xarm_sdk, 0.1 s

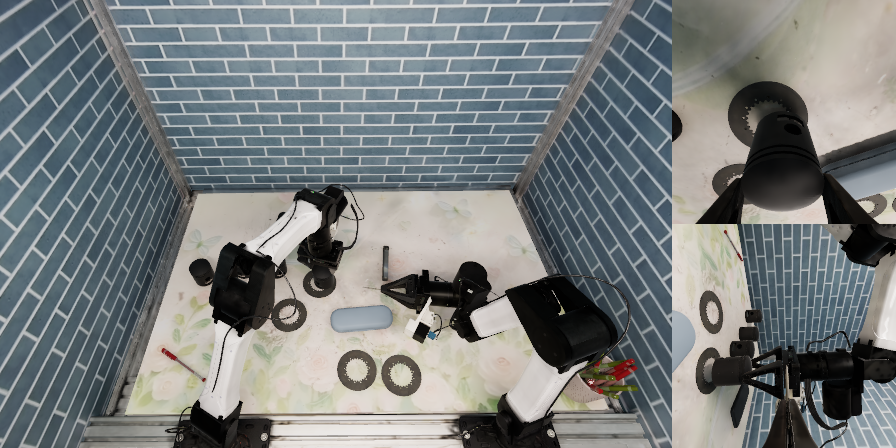R 272 -58 164, 11 99 0, 0 0 100, 2. L 379 95 97, 0 -3 -100, -30 -95 3, 56. Camera -130 62 889, 64 0 -77, -1 -100 0
right.set_servo_cartesian([272.3, -57.9, 163.5, 90.1, 0.0, 173.7])
right.set_gripper_position(16)
left.set_servo_cartesian([378.5, 95.2, 96.8, 178.3, -0.6, -17.3])
left.set_gripper_position(520)

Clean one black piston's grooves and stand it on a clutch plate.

right.set_servo_cartesian([264.2, -58.6, 159.0, 90.1, -0.4, 183.6])
right.set_gripper_position(0)
left.set_servo_cartesian([379.9, 104.7, 84.2, 179.9, 0.9, -17.4])
left.set_gripper_position(141)
